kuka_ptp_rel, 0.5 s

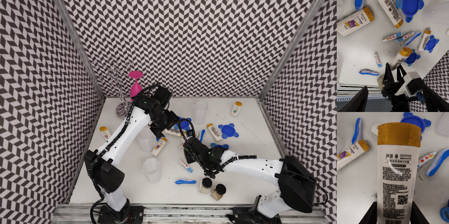R joints 55 91 57 -21 21 27, 273 -17 101, 59 23 -77, 36 -93 0, 41. L joints -31 99 108 -79 14 -68, 306 82 246, 16 -37 -91, 55 -74 39, 80. Camera -112 75 887, 63 2 -78, 1 -100 -2

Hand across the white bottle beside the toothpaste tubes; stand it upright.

R: PTP_REL {A1 3.70, A2 -0.02, A3 -7.64, A4 21.73, A5 4.01, A6 -22.86}
R: GRIP(38.0)
L: PTP_REL {A1 -0.11, A2 0.06, A3 0.21, A4 -0.21, A5 -0.24, A6 -0.11}
L: GRIP(81.0)
